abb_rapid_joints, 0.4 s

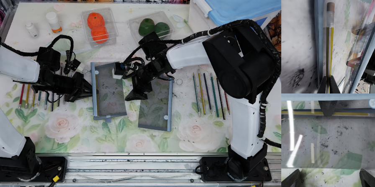R joints 36 119 66 -13 -39 -54, 286 28 14, -9 69 -72, 99 14 0, 90. L joints -5 104 36 -6 53 -23, 266 144 15, 9 -80 -59, 10 -58 81, 6. Camera -119 -8 704, 48 -2 -88, 0 -100 2
T_ROB_R: MoveAbsJ [35.8,119.1,65.8,-12.6,-38.6,-53.6], vmax, fine, tool0;
T_ROB_R: g_MoveTo 89.8;
T_ROB_L: MoveAbsJ [-5.3,103.7,35.7,-5.9,52.7,-22.5], vmax, fine, tool0;
T_ROB_L: g_MoveTo 6.0;

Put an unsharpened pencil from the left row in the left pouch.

T_ROB_R: g_MoveTo 89.6;
T_ROB_L: MoveAbsJ [-5.3,102.2,36.2,-6.6,49.9,-22.1], vmax, fine, tool0;
T_ROB_L: g_MoveTo 0.0;
